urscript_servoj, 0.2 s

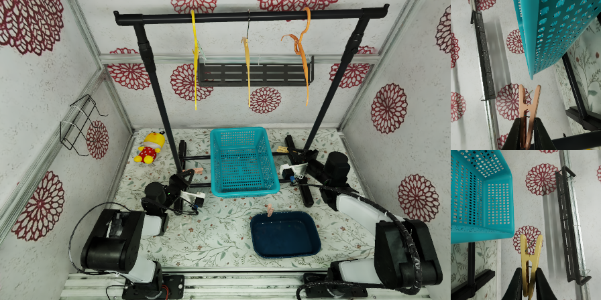R joints 5 81 39 31 -32 -87, 405 -185 238, 80 59 -13, 19 -3 98, 15. L joints -4 88 17 65 29 105, 361 195 164, 83 -55 -7, 6 22 -97, 14. Camera -126 64 895, 64 0 -77, -1 -100 0
servoj([0.0837, 1.4122, 0.6843, 0.5448, -0.5530, -1.5100]) # right
rq_move(215) # right
servoj([-0.0760, 1.5431, 0.3051, 1.1415, 0.4978, 1.8240]) # left
rq_move(217) # left

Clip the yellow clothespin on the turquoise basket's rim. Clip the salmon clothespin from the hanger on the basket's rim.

servoj([0.0582, 1.3400, 0.5771, 0.3555, -0.5002, -1.9003]) # right
rq_move(255) # right
servoj([-0.0830, 1.5651, 0.2989, 1.1693, 0.5291, 1.9018]) # left
rq_move(232) # left
